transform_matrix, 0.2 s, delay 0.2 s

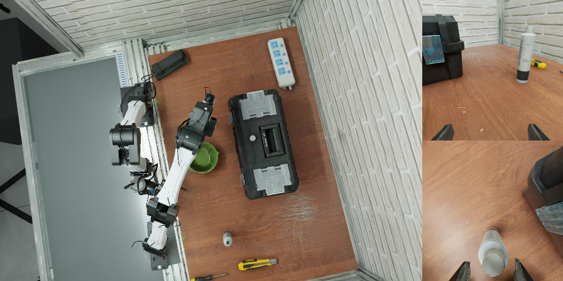R 260 177 174, 23 43 -87, 88 -47 0, 42. L 118 -119 83, 91 -42 -1, -42 -91 0, 70. Camera 260 -65 1332, 1 13 -99, 99 -12 -1
right matrix: 0.413 0.882 0.229 0.260 0.769 -0.472 0.431 0.177 0.488 -0.002 -0.873 0.174; gripper: 0.042
left matrix: 0.005 -0.423 0.906 0.118 -0.007 -0.906 -0.423 -0.119 1.000 -0.005 -0.008 0.083; gripper: 0.070

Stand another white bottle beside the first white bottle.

right matrix: 0.417 0.881 0.223 0.262 0.775 -0.473 0.420 0.179 0.476 -0.002 -0.880 0.161
left matrix: 0.005 -0.423 0.906 0.118 -0.009 -0.906 -0.423 -0.119 1.000 -0.006 -0.008 0.083
